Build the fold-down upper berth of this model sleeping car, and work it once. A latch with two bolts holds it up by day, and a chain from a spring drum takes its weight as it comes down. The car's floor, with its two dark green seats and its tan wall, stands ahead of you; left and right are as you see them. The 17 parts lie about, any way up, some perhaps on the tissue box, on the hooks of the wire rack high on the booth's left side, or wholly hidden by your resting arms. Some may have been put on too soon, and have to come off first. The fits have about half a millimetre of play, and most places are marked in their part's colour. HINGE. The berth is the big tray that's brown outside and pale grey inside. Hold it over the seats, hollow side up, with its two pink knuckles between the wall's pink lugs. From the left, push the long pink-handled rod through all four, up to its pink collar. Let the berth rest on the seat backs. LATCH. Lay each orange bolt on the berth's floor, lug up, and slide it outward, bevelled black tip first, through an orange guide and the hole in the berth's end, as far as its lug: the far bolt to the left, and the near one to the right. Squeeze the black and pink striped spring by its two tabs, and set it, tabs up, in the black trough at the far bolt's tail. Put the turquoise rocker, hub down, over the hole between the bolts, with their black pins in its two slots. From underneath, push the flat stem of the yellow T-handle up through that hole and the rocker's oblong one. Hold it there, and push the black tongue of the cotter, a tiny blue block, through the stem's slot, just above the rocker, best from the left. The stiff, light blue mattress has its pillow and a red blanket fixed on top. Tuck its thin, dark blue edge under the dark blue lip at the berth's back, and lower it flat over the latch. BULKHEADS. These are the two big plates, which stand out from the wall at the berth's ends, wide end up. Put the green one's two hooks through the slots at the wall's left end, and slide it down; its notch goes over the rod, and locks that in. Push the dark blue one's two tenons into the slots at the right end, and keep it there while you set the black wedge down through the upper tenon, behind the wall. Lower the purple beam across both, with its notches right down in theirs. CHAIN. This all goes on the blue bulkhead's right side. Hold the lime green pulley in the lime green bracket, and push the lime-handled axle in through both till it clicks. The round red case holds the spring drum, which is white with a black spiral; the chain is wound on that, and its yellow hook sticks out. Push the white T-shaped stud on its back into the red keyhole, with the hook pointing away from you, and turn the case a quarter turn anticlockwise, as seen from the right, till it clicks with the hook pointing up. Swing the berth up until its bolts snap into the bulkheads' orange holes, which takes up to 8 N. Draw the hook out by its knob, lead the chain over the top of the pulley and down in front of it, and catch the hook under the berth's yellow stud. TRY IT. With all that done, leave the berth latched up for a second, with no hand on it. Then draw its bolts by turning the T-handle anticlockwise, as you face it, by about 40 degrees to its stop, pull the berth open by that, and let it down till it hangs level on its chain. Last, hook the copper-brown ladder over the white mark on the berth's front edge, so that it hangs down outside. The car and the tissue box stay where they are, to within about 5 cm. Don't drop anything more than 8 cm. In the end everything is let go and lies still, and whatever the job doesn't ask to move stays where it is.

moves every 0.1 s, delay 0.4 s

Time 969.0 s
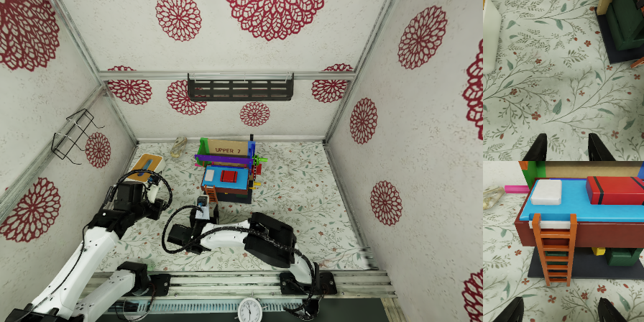C550 R467691355510533594599499490059 L420681353516576563596503473034

hold
hold
hold
hold
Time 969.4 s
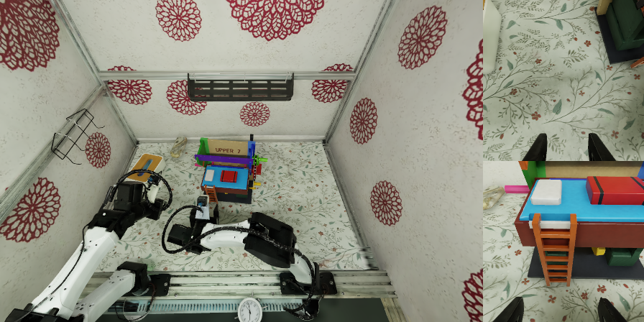C550 R467691355510533594599499490059 L420681353516576563596503473034

hold
hold
hold
hold
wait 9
done
